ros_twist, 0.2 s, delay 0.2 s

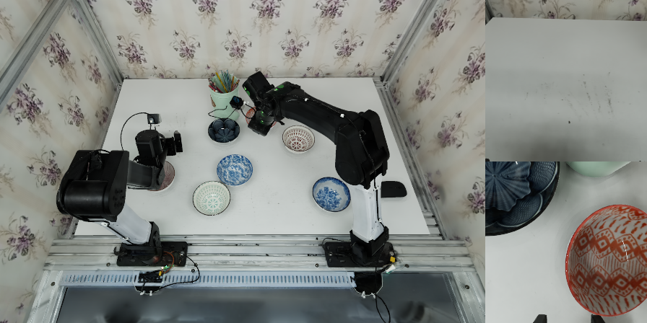R 404 -18 108, 41 12 -90, 82 -48 31, 28. L 386 317 81, 92 12 -38, 10 -99 -5, 90. Camera -179 29 818, 52 1 -85, 0 -100 -1

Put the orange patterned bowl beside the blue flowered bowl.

right_twist: {linear: {x: 0.054, y: 0.020, z: -0.121}, angular: {x: -0.01, y: 0.01, z: 0.00}}
right_gripper: {position: 0.028}
left_twist: {linear: {x: 0.000, y: 0.000, z: 0.000}, angular: {x: 0.00, y: 0.00, z: 0.00}}
left_gripper: {position: 0.090}
